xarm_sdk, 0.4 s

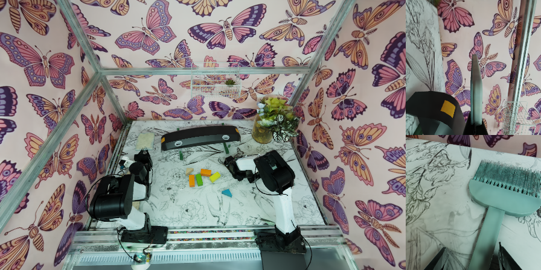R 345 -265 17, 34 -81 -47, -92 -39 0, 56. L 365 371 165, 97 22 -3, 3 0 100, 3. Camera -118 43 898, 63 3 -77, 5 -100 1
right.set_servo_cartesian([344.6, -265.5, 17.4, 179.7, -61.8, -67.0])
right.set_gripper_position(499)
left.set_servo_cartesian([365.3, 371.2, 165.2, 91.6, -0.3, 102.9])
left.set_gripper_position(27)

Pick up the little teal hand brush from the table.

right.set_servo_cartesian([339.6, -266.5, 10.8, 177.7, -61.7, -65.3])
right.set_gripper_position(500)
left.set_servo_cartesian([365.3, 371.2, 165.0, 91.6, -0.3, 102.9])
left.set_gripper_position(0)
